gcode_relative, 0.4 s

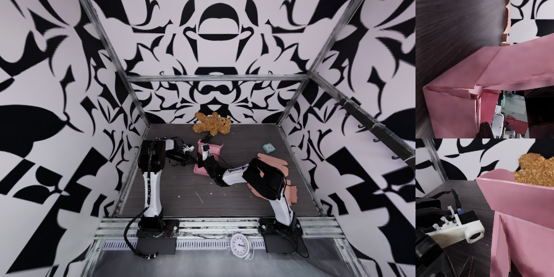R 390 105 103, 86 45 -23, 42 -89 -18, 29. L 353 134 48, -19 -93 -30, -5 -30 95, 0. Camera -48 65 802, 62 -1 -78, -1 -100 0

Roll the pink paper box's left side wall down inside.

T1 G91 G1 X1.8 Y-1.6 Z-0.6 A0.3 B0.0 C1.7 S0.0
T2 G91 G1 X0.2 Y-0.2 Z0.4 A-0.1 B0.0 C0.0 S0.0
